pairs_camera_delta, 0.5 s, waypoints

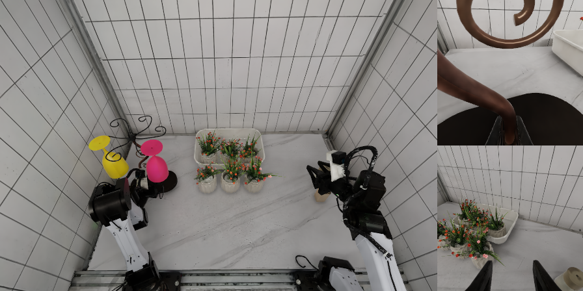R 336 74 740, -37 -53 76, 92 -30 25, 43. L -311 153 1001, 15 -59 80, 99 7 -13, 11. Camera 905, -2 -66 -75

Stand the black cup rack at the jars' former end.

R: position x=+0 y=+0 z=+0 grip=+1 | L: position x=+0 y=+3 z=+5 rotation rx=+2.5 ry=-1.5 rz=+0.6 grip=-11
